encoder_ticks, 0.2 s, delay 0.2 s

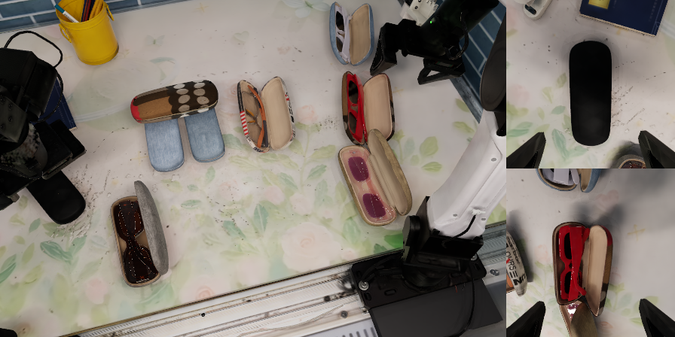R joints -24 98 75 -63 -16 -10, 314 -388 118, 19 26 -95, -22 -93 -30, 89. L joints -23 84 56 -50 -15 -52, 276 231 99, 28 16 -94, 50 -87 0, 89. Camera -143 -11 694, 50 -12 -86, -25 -97 -1
1780,3159,2898,1330,1862,1939,89,1781,3002,2682,1477,1875,1455,89

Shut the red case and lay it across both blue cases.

1749,3126,2844,1356,1843,1967,89,1781,3002,2682,1477,1875,1455,89
